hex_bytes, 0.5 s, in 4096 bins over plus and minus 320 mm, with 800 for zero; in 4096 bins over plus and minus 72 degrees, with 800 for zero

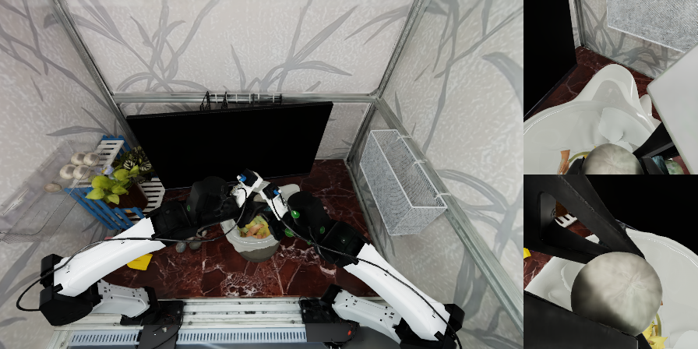R 13 562 332, -64 49 59, 68 0 73, 23. L -6 526 347, 76 41 50, 57 -4 -82, 39. Camera 894, 0 76 65, 100 0 0

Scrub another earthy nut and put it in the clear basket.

8048017FF800800800FFF7DA6E07BC810802840FFF
